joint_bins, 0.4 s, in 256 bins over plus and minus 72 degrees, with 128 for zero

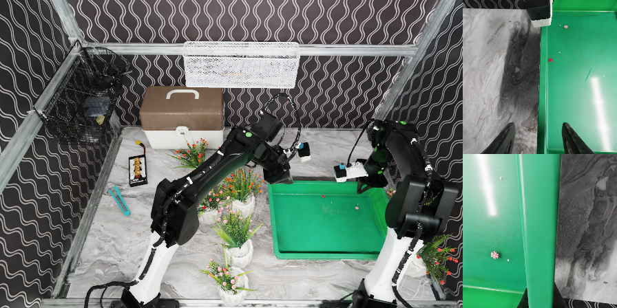R joints -12 116 106 -87 -4 -102, 350 -366 132, -13 11 -99, 99 1 -13, 11. L joints -42 128 127 -57 29 39, 354 -116 206, 3 -67 -74, -100 -3 -2, 51. Camera -129 61 894, 63 0 -77, 1 -100 1

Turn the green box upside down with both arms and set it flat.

128 128 128 128 128 128 0 128 127 127 129 128 128 128
